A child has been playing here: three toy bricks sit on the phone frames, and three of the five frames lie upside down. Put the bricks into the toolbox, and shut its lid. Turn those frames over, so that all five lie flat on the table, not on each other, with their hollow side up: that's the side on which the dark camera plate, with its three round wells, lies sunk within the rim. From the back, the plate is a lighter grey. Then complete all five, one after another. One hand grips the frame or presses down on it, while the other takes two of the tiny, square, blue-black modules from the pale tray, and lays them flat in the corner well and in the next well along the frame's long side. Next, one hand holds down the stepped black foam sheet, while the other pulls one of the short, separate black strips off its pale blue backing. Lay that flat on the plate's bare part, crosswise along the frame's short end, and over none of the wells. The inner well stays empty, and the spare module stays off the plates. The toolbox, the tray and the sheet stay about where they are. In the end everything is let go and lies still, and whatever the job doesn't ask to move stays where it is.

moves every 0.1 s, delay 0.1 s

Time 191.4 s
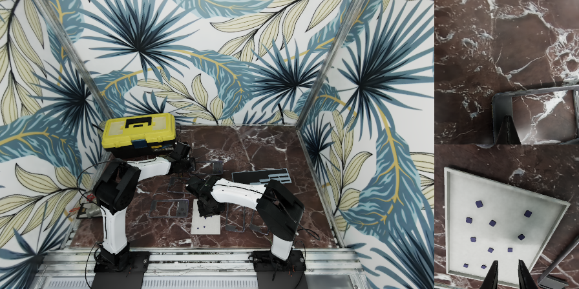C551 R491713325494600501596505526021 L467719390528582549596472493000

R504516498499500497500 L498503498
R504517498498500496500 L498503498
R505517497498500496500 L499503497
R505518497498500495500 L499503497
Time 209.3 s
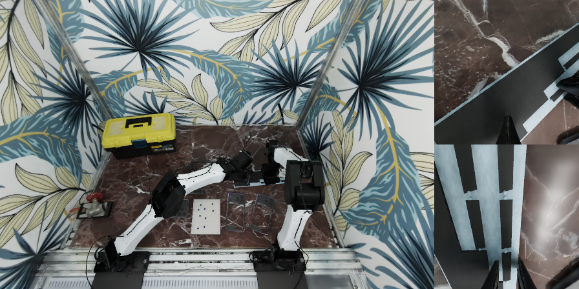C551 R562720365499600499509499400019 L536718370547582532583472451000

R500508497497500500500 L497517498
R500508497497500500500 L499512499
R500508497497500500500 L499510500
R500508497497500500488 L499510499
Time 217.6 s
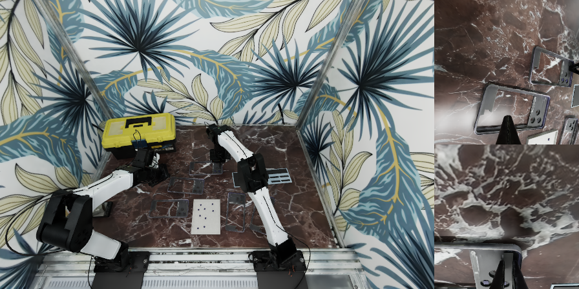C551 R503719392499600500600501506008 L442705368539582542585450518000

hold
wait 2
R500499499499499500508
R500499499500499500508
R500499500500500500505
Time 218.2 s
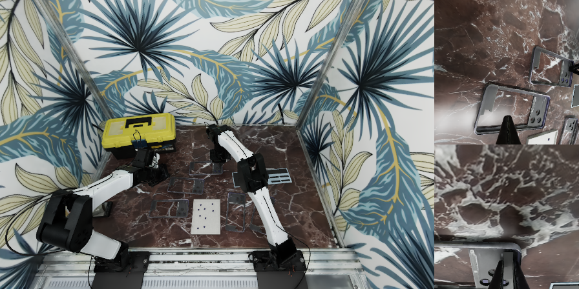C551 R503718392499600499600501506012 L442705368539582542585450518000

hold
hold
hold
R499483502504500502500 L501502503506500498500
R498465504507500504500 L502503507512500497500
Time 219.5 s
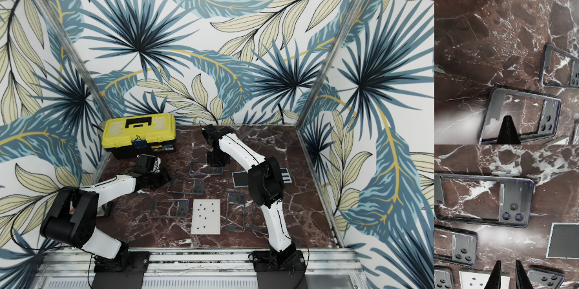C551 R497700372493599508599506510015 L442712367540580545584449517000

R462511434502503507505 L501512501497501501500
R463511434501504506506 L501512501497501501500
R463512431500504506505 L500509502
R463513429499504505500 L501507502
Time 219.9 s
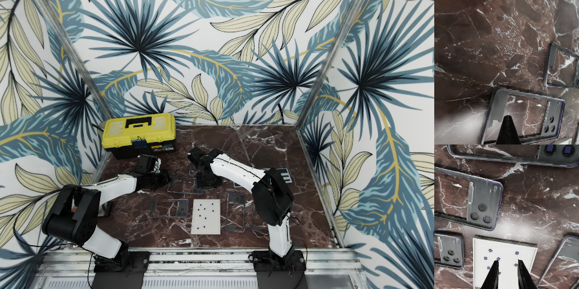C551 R487702347490599508599509513020 L442714367539581543585450518000

R471519441498505502500 L502505502
R479524454497505500500 L502505502
R490533476496506496500 L501505503
R499541488495505492500 L501505503
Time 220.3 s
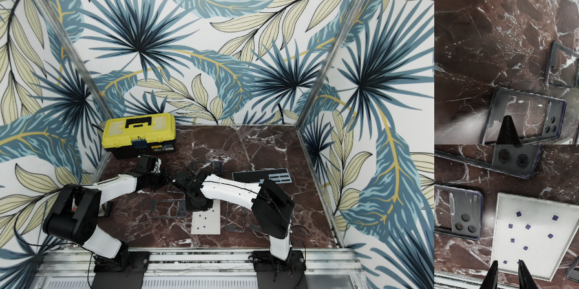C551 R477705327489599505598511514021 L442714367539582543585450518000

R502537496495504492500 L501503503
R503533497496503492500 L502499504
R503523498497502495500 L501497505
R502519498498501496500 L501496505
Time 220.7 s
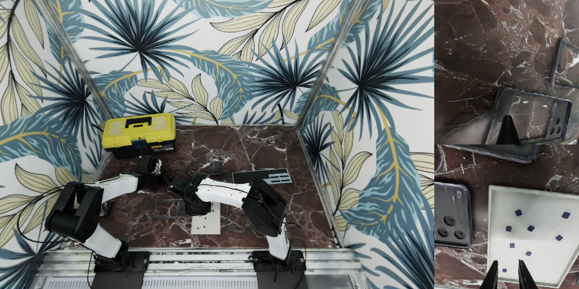C551 R478712326494600502599506510021 L442716366539583541585451519000

R503520499498501496500 L501497503
R503522498498501495500 L501499501
R503523498497501495500
R504523498497501494500
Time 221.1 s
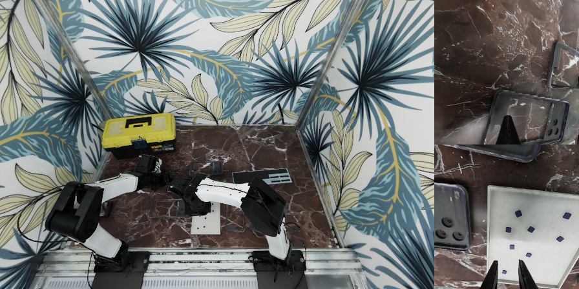C551 R478713326495600502599505510021 L442715367539582542585451518000

R504521498498501495500
R503518498498501496500
R502516499498501497500
R503516499498501497500
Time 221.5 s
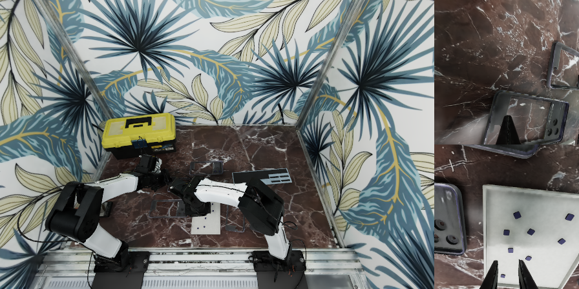C551 R478714325496600501599504510021 L442715367539582542585450517000

R502516499498501497500
R502516498498501497500
R502514498498501497500
R502509498
R502504499
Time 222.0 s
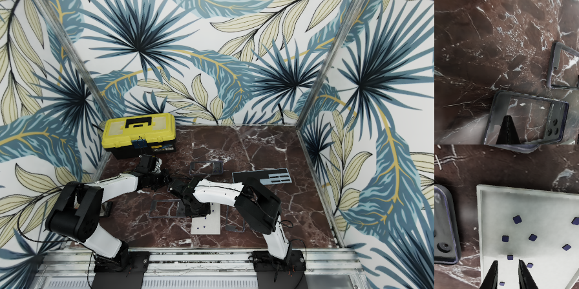C551 R478718325498600499600502509021 L442715367539582542585450517000

hold
hold
hold
hold
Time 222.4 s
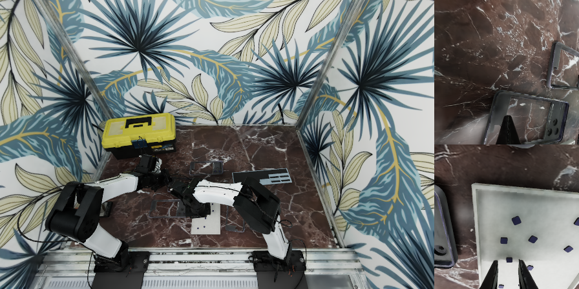C551 R478718325499600499600501509021 L442715367539582542585450517000

R501503499500500499500 L500505499498499500500
R502507499499500497500 L500510498497499501500
R503510498499500497500 L500513497496499501500
R504512499498500496500 L499512496495499501500
R503509499499500497500 L499510496496499501500
R503509499499500497500 L498508495496499501500
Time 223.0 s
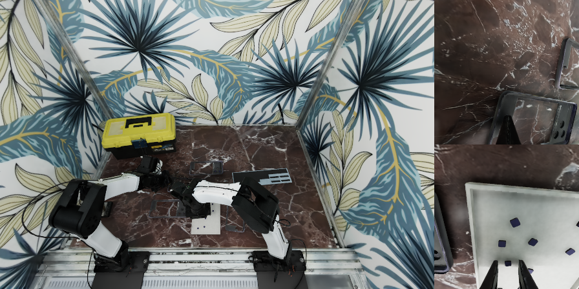C551 R479720325500600498600500509021 L442719367538584539586452519000

R503509499499499497500 L499506496496499501500
R503509499499500497500 L499505496497499501500
R503509499499500497485 L499505496497499501500
R503509499499500497485 L499505496497499501500
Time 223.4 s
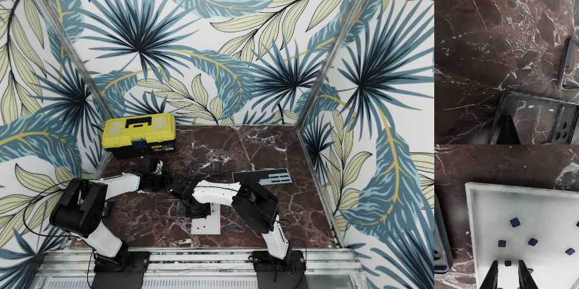C551 R479720325500600498600501509018 L442719367538584539586452519000

R505509499499500496493 L499505496497499501500
R507509499499499495500 L499505496497499501500
R507509499499499495500 L499505496497499501500
R507509499499499495500 L498505495497499501500
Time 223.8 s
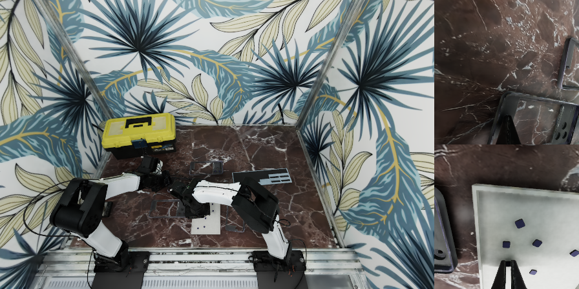C551 R478720325499600498600502509006 L442719367538584539586452520000

R504496500501499499500 L498505495497500501500
R501483502503499503500 L498505495497500501500
R498470503505500507500 L498505495
R495457505507500510500 L498505495
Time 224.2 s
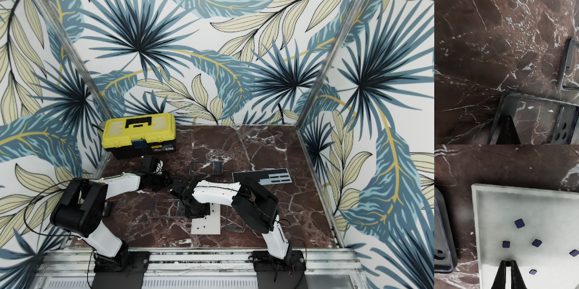C551 R478719325498600498600502509006 L442719367538584539585452520000

R492451515508501512500 L498504495
R492453524508503511500 L498504496
R495466549505508505500 L498504496
R497476572503513501500 L498504496
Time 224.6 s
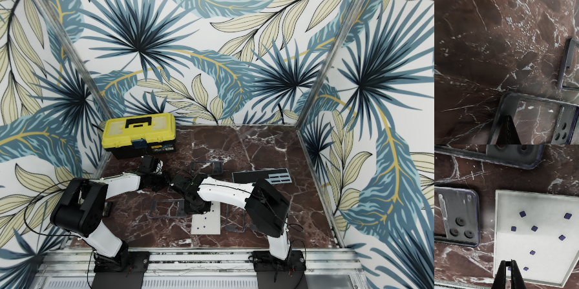C551 R476710327489599504599510508006 L442719367538584538585452520000

R501490577500514497500 L498504496
R506507565497512493500 L498504497
R511524531493506489500 L498504496
R510531509492501489500 L498504496
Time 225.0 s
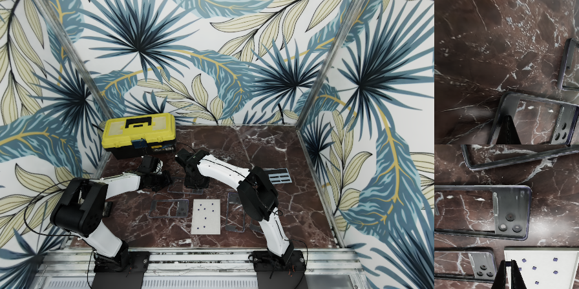C551 R475706353489599507599512488006 L442719367538584538585452520000

R509525496494498490500 L498504496
R506516496496497493500 L498504496
R503504500499498497500 L498504496
R500497502 L498504496
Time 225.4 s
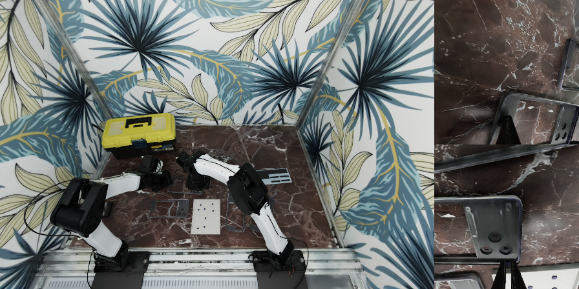C551 R478716353498600499599502486006 L442719367538584538585452520000

R500495502 L498504496
R500495502 L498504496
R500496502 L498504496
R500496502 L498504496
R500496502 L498504496
R500496502 L498504496
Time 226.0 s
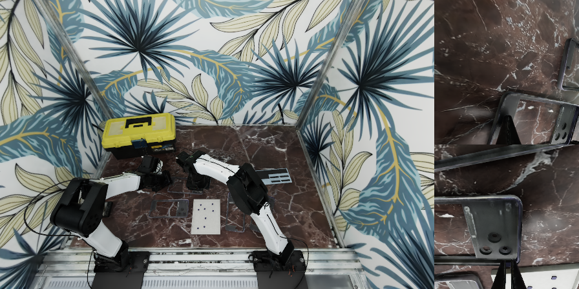C551 R478716353498600499599502487006 L442719367538584538585452520000

R501498501 L498504496
L498504496
L498504496
L498504496
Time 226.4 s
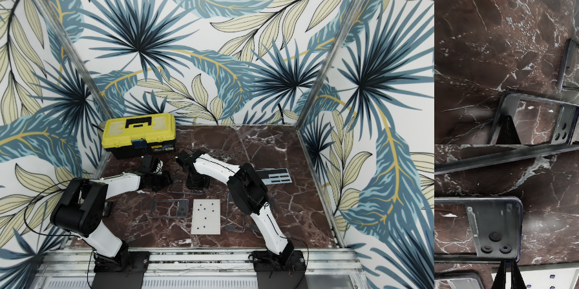C551 R478715354499600499599501488006 L442719367538584538585452520000

L498504496
L498504496
R498501502500499500500 L498504496
R496502503 L498504496
R496504503 L498504496
R498507502 L498504496
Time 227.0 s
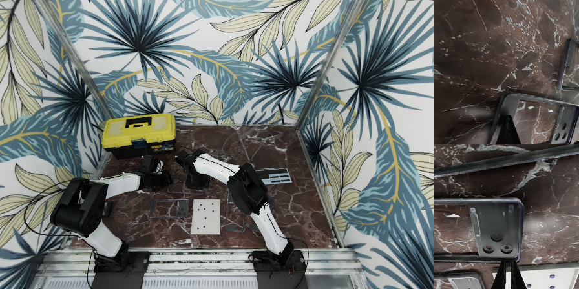C551 R478714354498600500599502489006 L442719367538584538585452520000

R500510500 L498504496
R500511500 L498504496
R500511500 L498504496
R499511500 L498504496
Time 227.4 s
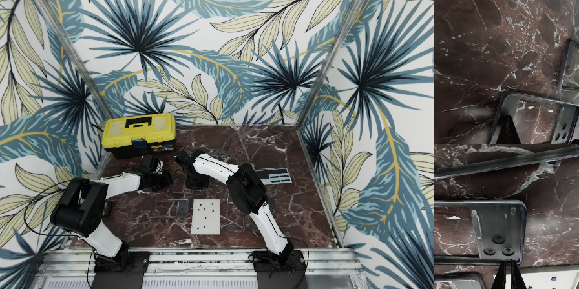C551 R477715355499600500599501489006 L442719367538584538585452520000

R500511500 L498504496
R500511499 L498504496
R501510499 L498504496
R501509499 L498504496
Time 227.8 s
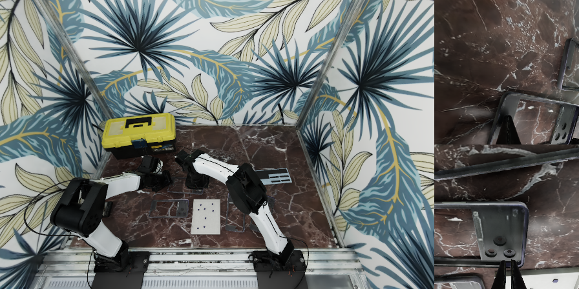C551 R477715355498600500599502489006 L442719367538584538585452520000

R501509499 L498504496
R501508499 L498504496
R500505499 L498504496
L498504496
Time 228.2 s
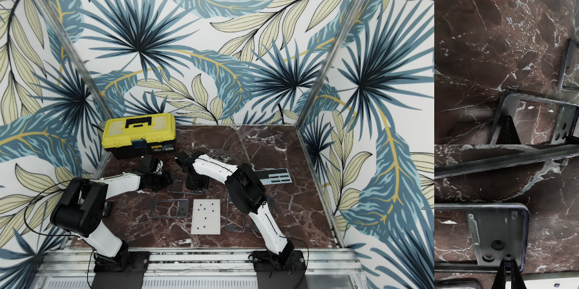C551 R477718355499600500599501489006 L442719367538584538585452520000

L498504496
L498504496
L498504496
L498504496
R500499500500499500508 L498504496
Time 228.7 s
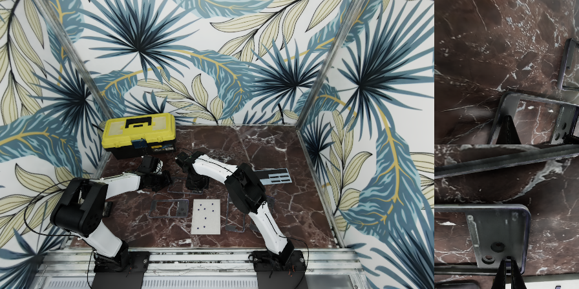C551 R477718355499600500599501489006 L442719367538584538585452520000

R500500500500499500508 L498504496
R500500500500499500506 L498504496
L498504496
L498504496
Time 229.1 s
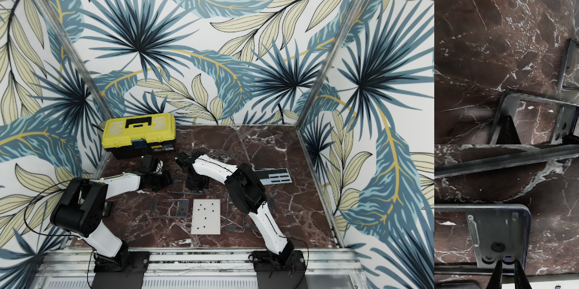C551 R477718355499600500599501490013 L442719367538584538585452520000

L498504496
R498484502503500503500 L498504496
R496468503505500506500 L498504496
R495453504508500509500 L498504496
R493440505511500512500 L498504496
R499447485509503512500 L498504496
R504463464506506510500 L498504496
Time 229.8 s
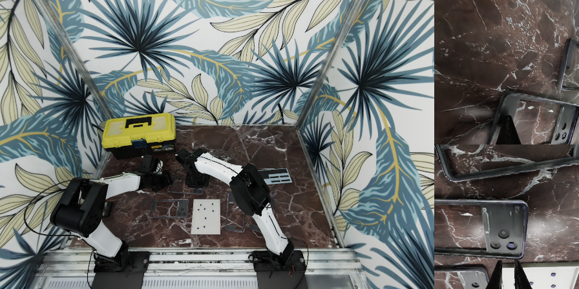C551 R476709355493600505599507490013 L442719367538584538585452520000

R511486438502509507507 L498504496
R511498428500512506507 L498504496
R510505436499514505506 L498504496
R506507449500515505500 L498504496
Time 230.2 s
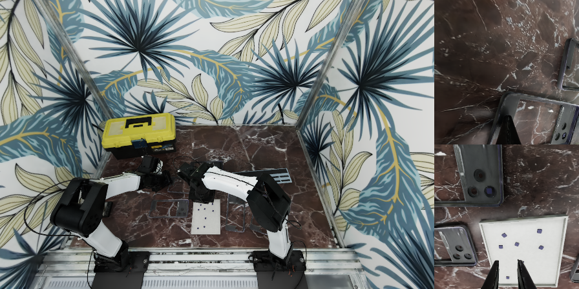C551 R482707337492600505599509488019 L442719367538584538585452520000

R502514474499513502500 L498504496
R501521488498510498500 L498504496
R498516499499507498500 L498504496
R498514501499505498500 L498504496
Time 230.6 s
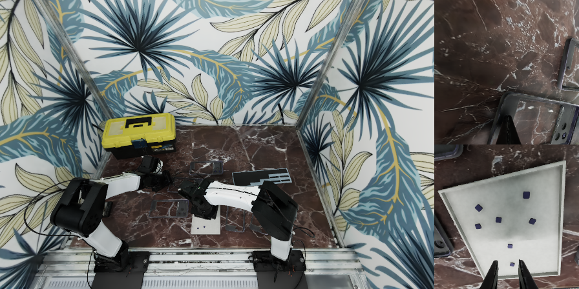C551 R485712323494600503598506479022 L442719367538584538585452520000

R499508501499504499500 L498504496
R500504501 L498504496
R500504500500502499500 L498504496
R501505500499502499500 L498504496
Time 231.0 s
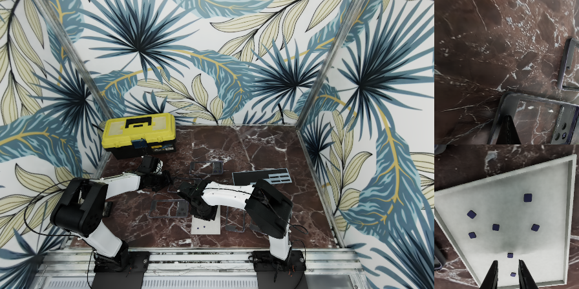C551 R485716323497600501597503477022 L442719367538584538585452520000

R502506499499502498500 L498504496
R502505499499502498500 L498504496
R501503500 L498504496
L498504496
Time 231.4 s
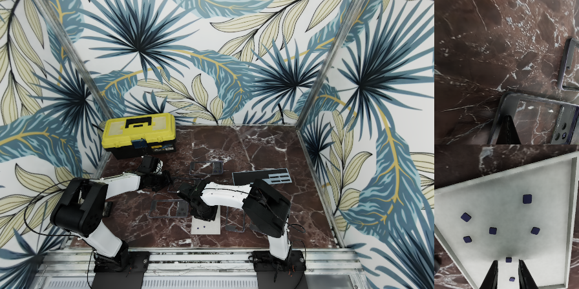C551 R485718323499600500597501477022 L442719367538584538585452520000

L498504496
L498504496
L498504496
L498504496
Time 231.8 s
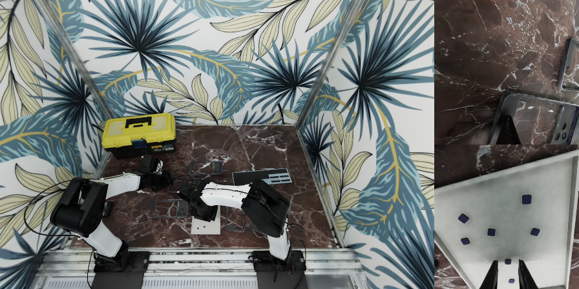C551 R485719322499600500597501476022 L442719367538584538585452520000

L498504496
L498504496
R501503500499501499500 L498504496
R502506499499500498500 L498504496
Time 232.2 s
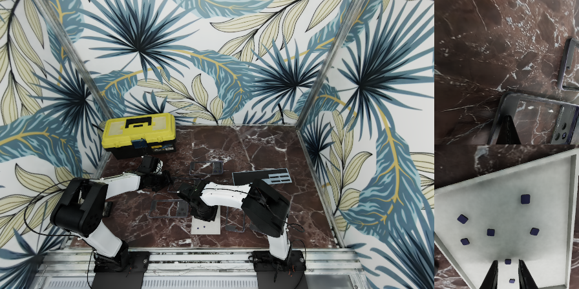C551 R485719322499600500597501475022 L442719367538584538585452520000

R503508499498500497500 L498504496
R503509499498500497500 L498504496
R503508499 L498504496
R503509499 L498504496
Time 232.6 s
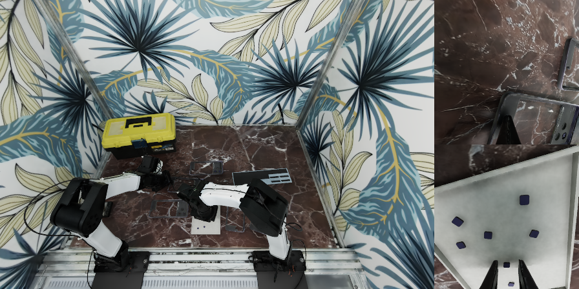C551 R486720322501600499597499475022 L442719367538584538585452520000

R503508499 L498504496
R503509499 L498504496
R503509499499500498485 L498504496
R503508499499500498485 L498504496
R505508498498500497493 L498504496
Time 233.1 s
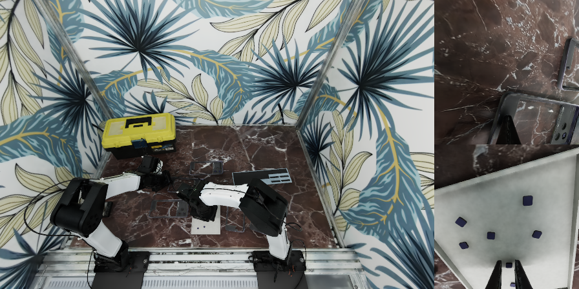C551 R485720323500600500597500475010 L442719367538584538585452520000

R507508497498500496500 L498504496
R507508497498500496500 L498504496
R507508496498500496500 L498504496
R504496498500500500500 L498504496
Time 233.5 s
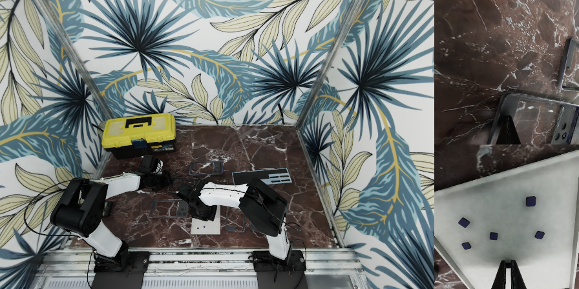C551 R484720323500600500597500475006 L442719367538584538585452520000

R501484500502500504500 L498504496
R498472502504500508500 L498504496
R495460503507500512500 L498504496
R489454513508499513500 L498504496
R486455520508498512500 L498504496
R479467544506494507500 L498504496
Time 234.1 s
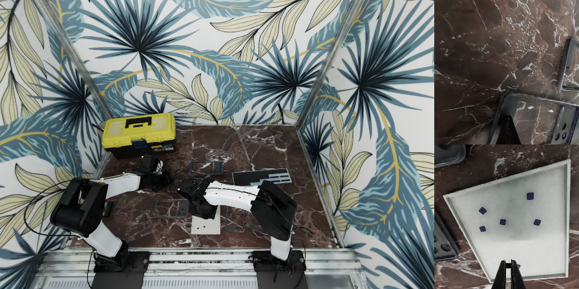C551 R483711324491600504596510475006 L442719367538584538585452520000

R472475565505491503500 L498504496
R469484579504488500500 L498504496
R472493577502485496500 L498504496
R484504551499486494500 L498504496
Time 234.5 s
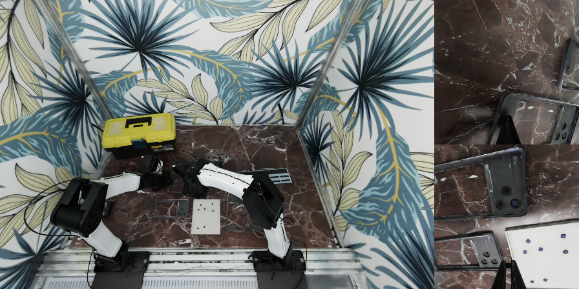C551 R473705346486599510597516479006 L442719367538584538585452520000

R493511530497488493500 L498504496
R506521506494491491500 L498504496
R508527498493493491500 L498504496
R507521497495495493500 L498504496
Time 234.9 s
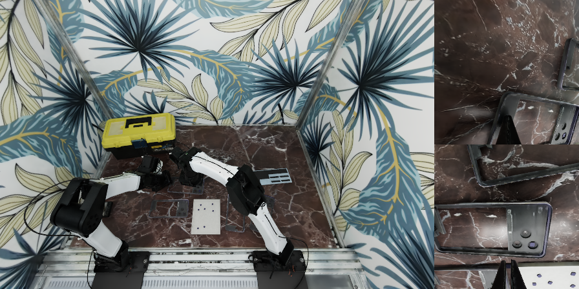C551 R470711357493600505599508486006 L442719367538584538585452520000

R503511499497497497500 L498504496
R500501502 L498504496
R498496503501498501500 L498504496
R498497502 L498504496
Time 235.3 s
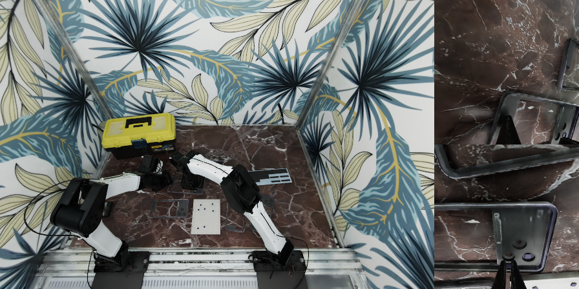C551 R472717355499600500599501488006 L442719367538584538585452520000

R498499502500498500500 L498504496
R499501502 L498504496
R499503502 L498504496
R500501502 L498504496
R499499502 L498504496
R499499502 L498504496
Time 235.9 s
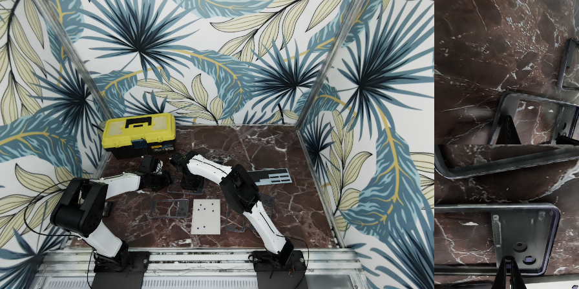C551 R472718355499600499599501488006 L442719367538584538585452520000

R499499502 L498504496
R499499502 L498504496
R499498502 L498504496
R499498502 L498504496
R499498502 L498504496
R499498502 L498504496
R499499501 L498504496
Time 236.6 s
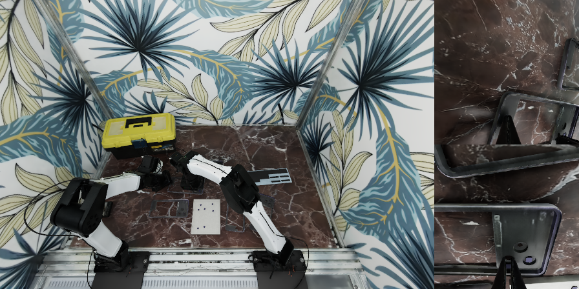C551 R472718355499600499599501490006 L442719367538584538585452520000

R498499501 L498504496
R499499500 L498504496
L498504496
L498504496
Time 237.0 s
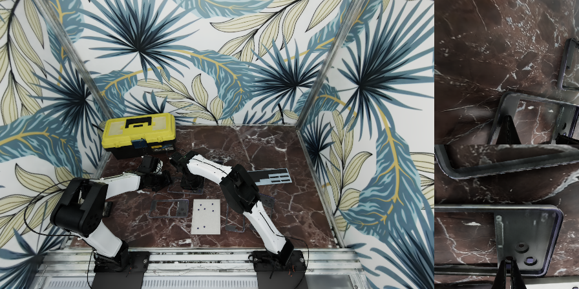C551 R471718356499600500599501490005 L442719367538584538585452520000

R501499501 L498504496
R502499501 L498504496
R501499501 L498504496
L498504496
L498504496
L498504496
L498504496
L498504496
L498504496
L498504496
L498504496
L498504496
L498504496
L498504496
R500499500500500500508 L498504496
R500499500500500500508 L498504496
R500499500500500500506 L498504496
L498504496
